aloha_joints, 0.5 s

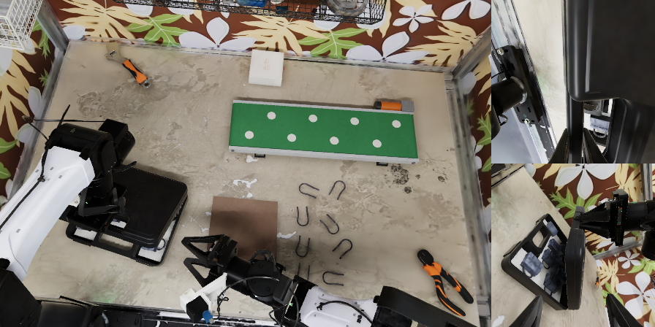R joints 67 98 29 59 -3 -63, 156 104 140, 32 93 -18, 51 -1 86, 62. L joints -11 91 71 -89 -6 -88, 195 290 137, -33 17 -93, 91 -21 -36, 14. Camera 62 -3 875, 37 2 -93, 8 -100 1
[-0.191, 1.589, 1.231, -1.552, -0.098, -1.543, 0.15, 1.170, 1.711, 0.498, 1.032, -0.056, -1.092, 0.65]

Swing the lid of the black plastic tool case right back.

[-0.193, 1.581, 1.227, -1.543, -0.106, -1.548, 0.12, 1.167, 1.853, 0.670, 1.002, -0.057, -1.093, 0.65]
